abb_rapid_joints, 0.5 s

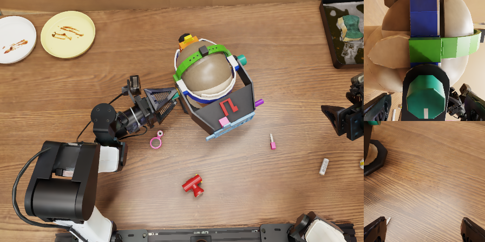R joints -35 70 60 -51 -42 -49, 296 -320 221, 69 33 -65, 43 -90 0, 65. L joints -6 104 28 74 54 -87, 355 70 159, 49 -87 -1, -1 -2 100, 66. Camera 36 34 888, 33 1 -94, -3 -100 -3
T_ROB_R: MoveAbsJ [-35.2,69.9,60.1,-51.5,-42.4,-48.8], vmax, fine, tool0;
T_ROB_R: g_MoveTo 65.3;
T_ROB_L: MoveAbsJ [-6.4,104.2,27.5,74.4,53.9,-86.7], vmax, fine, tool0;
T_ROB_L: g_MoveTo 65.9;

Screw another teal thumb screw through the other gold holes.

T_ROB_R: g_MoveTo 65.8;
T_ROB_L: MoveAbsJ [-6.8,104.7,27.7,75.0,53.6,-86.7], vmax, fine, tool0;
T_ROB_L: g_MoveTo 43.4;
